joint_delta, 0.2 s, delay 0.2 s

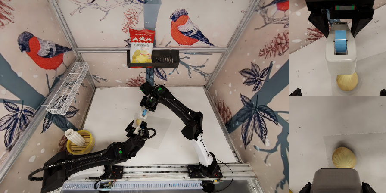R joints 44 133 139 -76 -1 64, 375 56 181, 24 26 -94, -30 -90 -32, 57. L joints -68 57 26 5 -52 0, 229 102 194, 94 -20 -28, -30 -88 -36, 90. Camera -111 71 887, 64 -1 -77, -1 -100 0

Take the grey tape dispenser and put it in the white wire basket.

R499489487503497500479 L500500500500500500501
